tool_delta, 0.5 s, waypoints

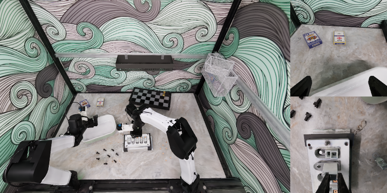R -65 757 383, -25 96 -9, -4 8 100, 13. L -374 741 515, -1 43 90, 100 -5 4, 91. Camera 854, 1 72 69, 100 -1 0

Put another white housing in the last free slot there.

R498501504501499502487 L500500500
